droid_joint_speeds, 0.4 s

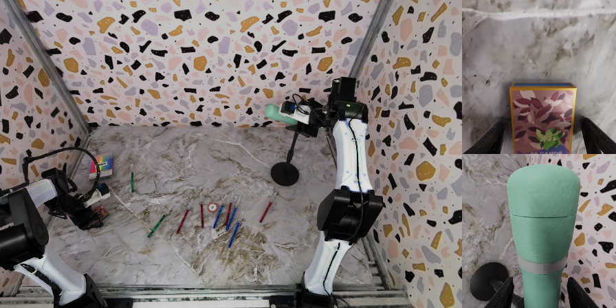R joints -10 112 123 -62 -40 -83, 482 -289 317, 60 54 -59, 78 -25 57, 54. L joints 26 103 60 -45 12 70, 295 405 16, 16 -18 -97, -70 -72 2, 79. Camera -136 -75 877, 64 -2 -76, -2 -100 1

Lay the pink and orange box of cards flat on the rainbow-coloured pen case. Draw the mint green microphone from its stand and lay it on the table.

[0.00, 0.00, 0.00, 0.00, 0.00, 0.00, 0.55, 0.00, 0.00, 0.00, 0.00, 0.00, 0.00, 0.30]
